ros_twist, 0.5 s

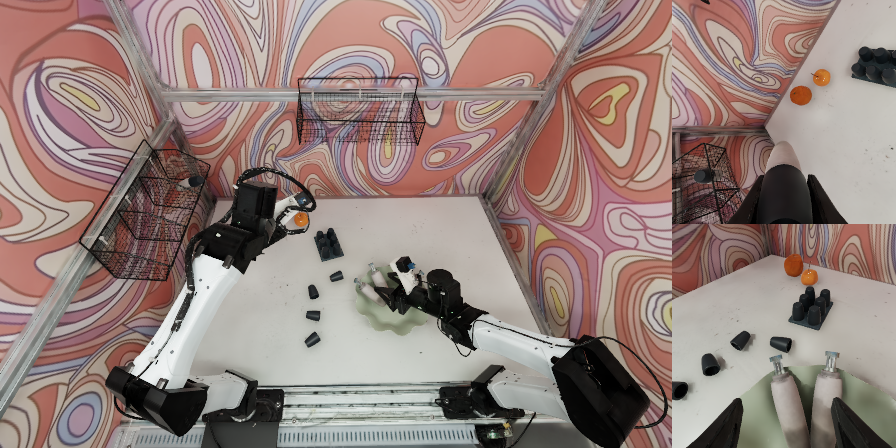R 276 -73 144, 59 71 -38, 72 -68 -13, 63. L 360 227 350, 81 6 -58, -48 -50 -72, 31. Camera -119 65 896, 63 0 -78, -1 -100 -1

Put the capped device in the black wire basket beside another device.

right_twist: {linear: {x: -0.009, y: 0.002, z: -0.104}, angular: {x: -0.28, y: -0.11, z: 0.16}}
right_gripper: {position: 0.064}
left_twist: {linear: {x: 0.062, y: 0.145, z: 0.113}, angular: {x: -0.60, y: -0.88, z: 1.38}}
left_gripper: {position: 0.000}
